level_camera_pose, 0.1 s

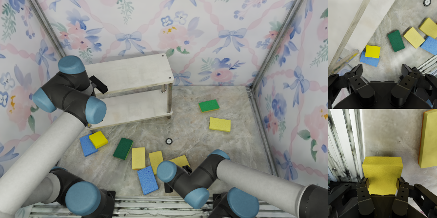R 121 977 243, 45 89 6, -8 -3 100, 53. L -325 736 485, -3 100 -3, 73 0 -69, 85. Camera 1034, -2 82 57, 100 2 0
R530744311545589506492497600053 L419684371497600497573500431085

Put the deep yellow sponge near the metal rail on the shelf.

R523739317541591500513494599042
